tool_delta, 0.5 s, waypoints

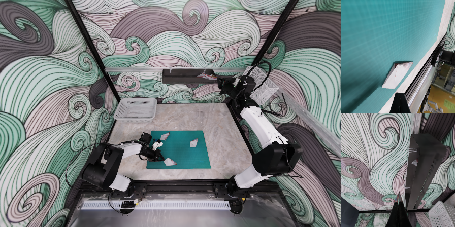R 300 365 591, -29 2 96, 0 100 -2, 1. L -52 759 227, 76 63 -18, 62 -78 -12, 0. Camera 800, 0 76 65, 100 0 0

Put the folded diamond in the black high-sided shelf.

R499505583497499487499 L500500500500500500500
